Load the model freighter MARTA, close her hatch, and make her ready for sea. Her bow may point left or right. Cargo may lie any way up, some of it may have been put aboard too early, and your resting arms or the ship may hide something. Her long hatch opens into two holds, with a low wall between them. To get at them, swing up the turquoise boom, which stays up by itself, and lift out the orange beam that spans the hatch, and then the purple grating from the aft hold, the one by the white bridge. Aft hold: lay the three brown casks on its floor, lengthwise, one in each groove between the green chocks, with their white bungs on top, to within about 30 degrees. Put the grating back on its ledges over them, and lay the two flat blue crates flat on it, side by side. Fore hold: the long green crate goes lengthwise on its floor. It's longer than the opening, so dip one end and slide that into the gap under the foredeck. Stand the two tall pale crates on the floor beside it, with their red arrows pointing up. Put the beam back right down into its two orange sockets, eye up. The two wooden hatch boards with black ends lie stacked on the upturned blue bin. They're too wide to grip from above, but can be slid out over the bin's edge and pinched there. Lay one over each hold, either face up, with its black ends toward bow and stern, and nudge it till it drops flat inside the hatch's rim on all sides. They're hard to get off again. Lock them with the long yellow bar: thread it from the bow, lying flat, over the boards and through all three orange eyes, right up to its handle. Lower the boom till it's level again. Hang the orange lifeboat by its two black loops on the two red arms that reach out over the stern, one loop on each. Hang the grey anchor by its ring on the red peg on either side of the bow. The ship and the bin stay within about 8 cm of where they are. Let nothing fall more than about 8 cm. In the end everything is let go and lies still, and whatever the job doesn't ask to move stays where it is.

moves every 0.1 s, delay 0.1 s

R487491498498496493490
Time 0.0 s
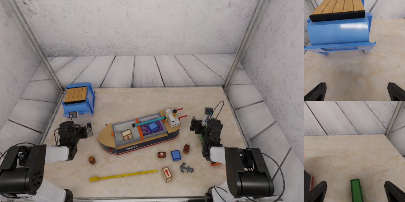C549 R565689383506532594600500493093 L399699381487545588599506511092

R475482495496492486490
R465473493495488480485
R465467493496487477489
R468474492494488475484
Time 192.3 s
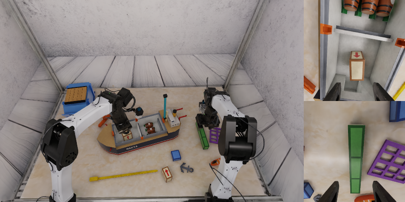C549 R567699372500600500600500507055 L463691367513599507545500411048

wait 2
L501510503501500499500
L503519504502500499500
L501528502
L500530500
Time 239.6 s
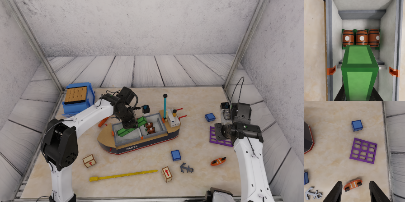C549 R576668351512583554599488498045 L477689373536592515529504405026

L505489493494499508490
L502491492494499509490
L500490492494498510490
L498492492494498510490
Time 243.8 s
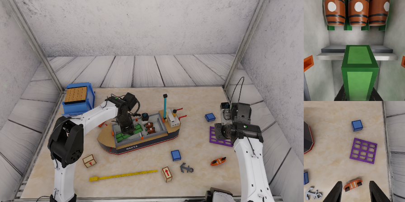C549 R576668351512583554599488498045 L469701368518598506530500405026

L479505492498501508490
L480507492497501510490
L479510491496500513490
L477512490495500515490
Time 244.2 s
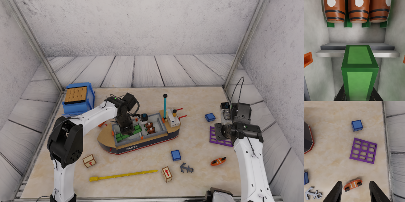C549 R576668351512583554599488498045 L467701368515599506530501405026

L482516492494500517490
L485520493493500517490
L486521493494500517490
L487524493495500516490
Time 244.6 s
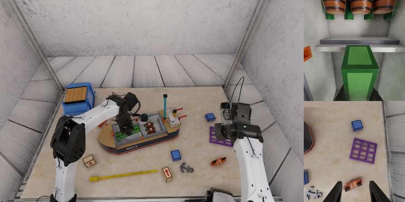C549 R576668351512583554599488498045 L466701368508600503530500405026

L488527493495500517490
L489530494495501517490
L489530494495501516490
L489532493495500515490
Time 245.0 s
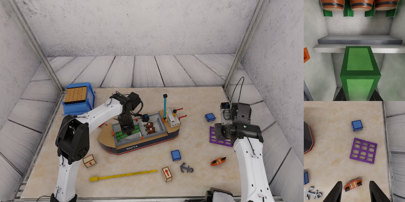C549 R576668351512583554599488498045 L466701368501600502529501404026

L489534493494500515490
L489534493494500513490
L490534493495500512490
L490534493495500511490
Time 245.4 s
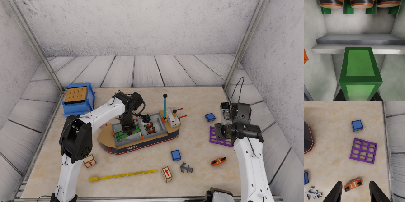C549 R576668351512583554599488498045 L466701368497600501529502404026

L490534493495500510490
L490534493495500509490
L490534493495500509490
L490534493495500509490
L490534493495500509490
L490534493495500509490
L490534493495500509490
L490534493495500509490
L490534493495500509490
L490534493495500509490
L500500500500500500490
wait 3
L502503503502501495490
L504504504503501491490
L496506499502501489490
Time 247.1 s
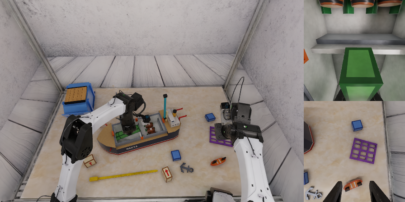C549 R576668351512583554599488498045 L466701368497600502529503404026

L491508494501501488490
L495504495501501486490
L499500497501501487490
L506501499499501488490
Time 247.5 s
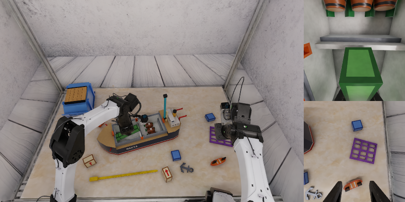C549 R576668351512583554599488498045 L465700368509599507530504405026

L512502500498502490490
L518501501499502490490
L523499503499502489490
L528497505500502487490
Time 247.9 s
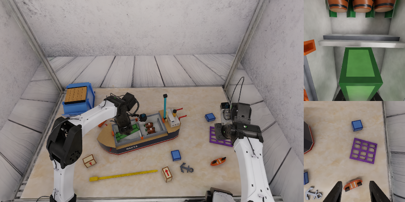C549 R576668351512583554599488498045 L465700368510599507531504405026

L531495507500502486490
L532494507501502487490
L533494507501502487490
L528489504501502489490
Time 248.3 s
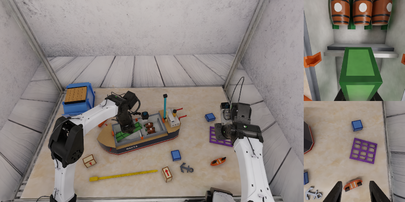C549 R576668351512583554599488498045 L471698370517598508530502405026

L521485503500501491490
L515481501500501493490
L510479500499500495490
L508480496498500499490
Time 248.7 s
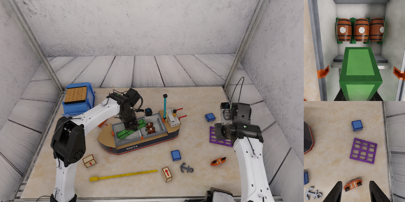C549 R576668351512583554599488498045 L476694373523597511530503405026

L507481494496501501490
L508483493495501503490
L505485493495500505490
L502485493495500506490
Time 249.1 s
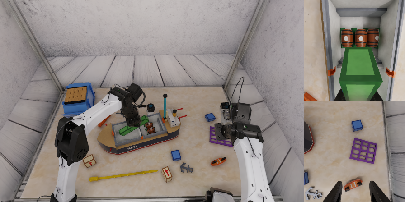C549 R576668351512583554599488498045 L480687374523597510529503404026

L500485492495500507490
L500486493495500507490
L499488493496500507490
L496494491496500506490
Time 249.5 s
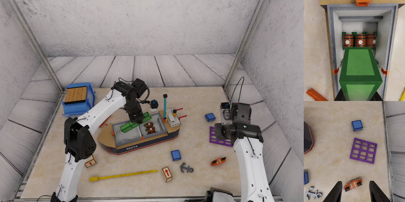C549 R576668351512583554599488498045 L482682375520598509529503404026

L494499490496500505490
L493501491496499504490
L495501494497499502490
L497500496
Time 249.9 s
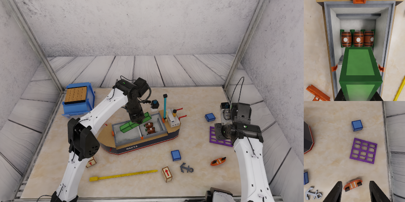C549 R576668351512583554599488498045 L481682373516598506529501404026

L498500497
L499499498
hold
hold
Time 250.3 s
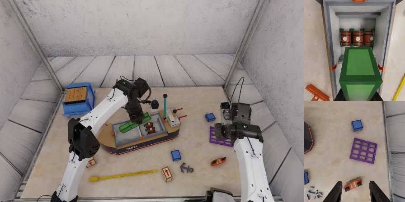C549 R576668351512583554599488498045 L481682373516599506530501405026

hold
hold
hold
L499508501501501500490
L497516502
